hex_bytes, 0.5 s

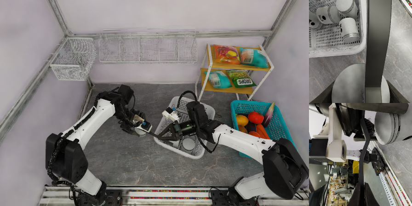R 18 622 319, -95 20 -24, 14 96 23, 8. L -76 669 390, 50 86 -3, -49 25 -83, 65. Camera 852, -1 78 63, 100 2 0

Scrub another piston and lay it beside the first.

6A485A6FF7F388580EFFF80080080080080080075F
